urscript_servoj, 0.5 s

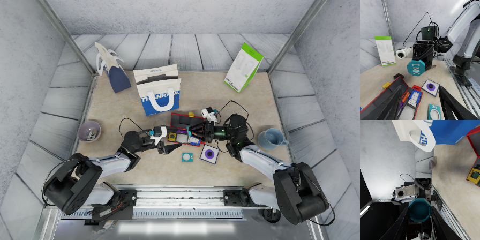R joints 21 82 30 44 -64 82, 253 -49 203, 9 99 -6, 0 -6 -100, 40. L joints -33 89 22 68 46 -2, 232 12 184, 19 -98 1, -98 -19 2, 66. Camera 0 0 850, 43 0 -90, 0 -100 0
servoj([0.3702, 1.4360, 0.5166, 0.7637, -1.1226, 1.4327]) # right
rq_move(144) # right
servoj([-0.5800, 1.5522, 0.3762, 1.1856, 0.8060, -0.0407]) # left
rq_move(71) # left

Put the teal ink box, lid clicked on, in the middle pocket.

rq_move(255) # right
servoj([-0.5864, 1.5401, 0.3979, 1.2051, 0.7713, -0.0605]) # left
rq_move(70) # left
